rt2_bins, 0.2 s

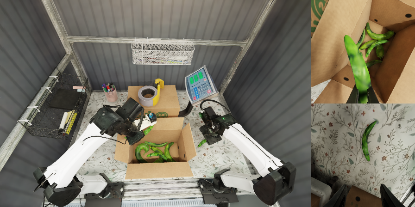R 224 -262 172, 24 -16 -96, -92 -36 -17, 53. L 177 109 301, 19 -37 -91, -90 -44 -1, 13. Camera -120 69 897, 63 -5 -77, -4 -100 3

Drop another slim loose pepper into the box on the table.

0 131 118 109 120 133 122 107 123 114 112 129 130 116 255
